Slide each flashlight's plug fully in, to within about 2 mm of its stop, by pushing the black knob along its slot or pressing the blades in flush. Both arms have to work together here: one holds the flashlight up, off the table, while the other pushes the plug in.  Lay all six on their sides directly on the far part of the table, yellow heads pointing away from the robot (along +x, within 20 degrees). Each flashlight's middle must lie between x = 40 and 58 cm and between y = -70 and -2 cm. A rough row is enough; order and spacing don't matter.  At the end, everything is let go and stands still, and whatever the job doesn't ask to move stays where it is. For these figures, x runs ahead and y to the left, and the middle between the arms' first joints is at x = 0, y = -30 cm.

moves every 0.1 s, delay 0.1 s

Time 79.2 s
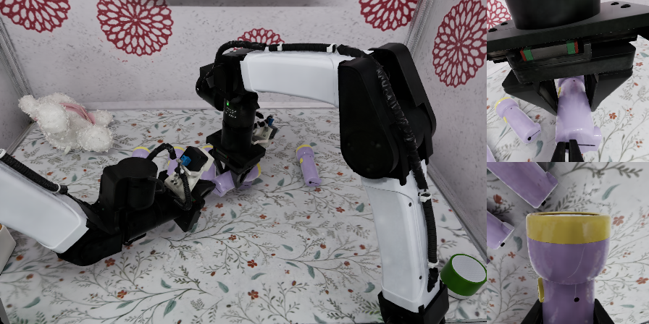C540 R494621379491600500573507432036 L485616369564528571569521430005

R509500490496499496490 L484491502502496499540
R500500500500500500490 L483493490500500500540
R498500502 L474492475500501501540
R495499506502500502490 L473494461499504501520
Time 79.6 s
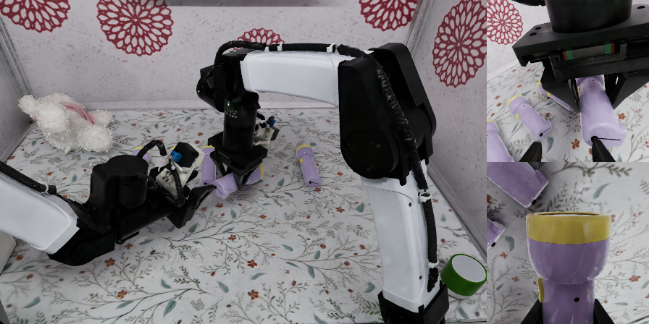C540 R495621377493600498573504432036 L480613369561526575572521434049

R506500517503495501490 L472500460498503502511
R516501528504489499490 L476504464497503503500
R530502545507478496490 L487510476496503504500
R539504554509469492490 L495515485495503505500
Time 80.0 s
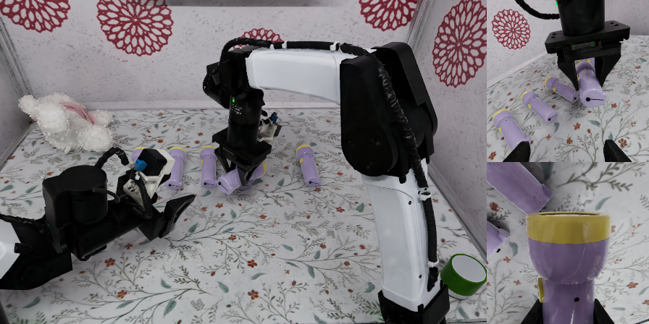C540 R498620382492600499576505436036 L471607359562522575572521434064

R543506556511461490490 L500518491495503505500
R543507554512457489490 L502516492495503504500
R540518551513455490490 L502513492496503503500
R535528553515455491490 L503512492497503503500
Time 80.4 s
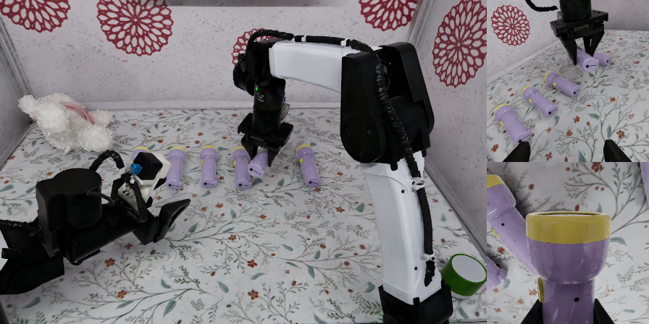C540 R512622398499600505593503463036 L470609358562525575572522434064

R523541542513462493490 L503509493497503502500
R512551532511469495490 L502506495
R502547522509480497490 L501502498
R494537519508487499490
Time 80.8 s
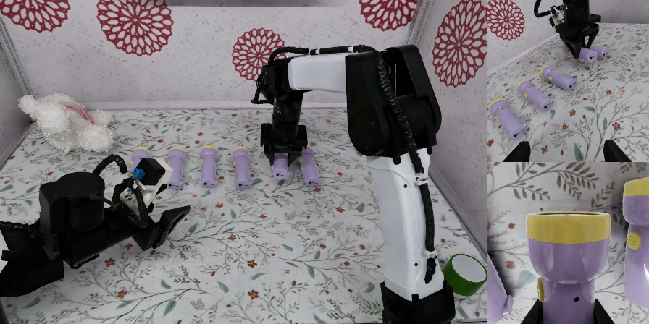C540 R523634406502599511600499495036 L470611357562528573570522432064

R492525519508493501490
R492518517508496501490
R494513512506497501490
R495511508504498501490
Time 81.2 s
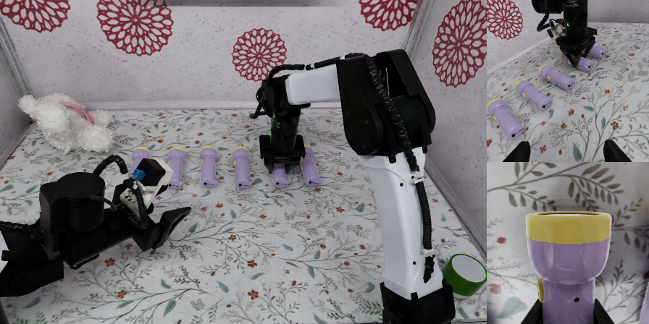C540 R522641409501599516600499502036 L470612356563528573570521432064

R496510505
R496510504
R496510503
R496510502
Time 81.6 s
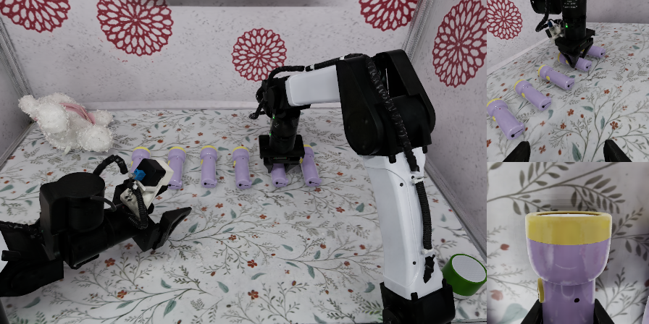C540 R522642410500598518600499503036 L470612356563528572570521431064

R496510502
R497509502
R498500501500500500530
R499491500500500500530
R499481498500500500526
R499471496
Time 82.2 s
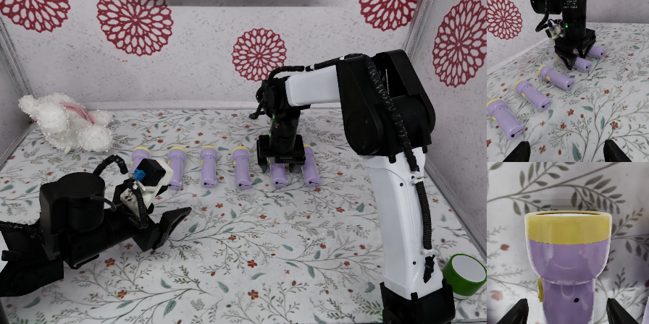C540 R522642410500599517600499503063 L470612356563528572570521431064

R498449493
R498429490
R497424489504500502500
R497429487504500502500
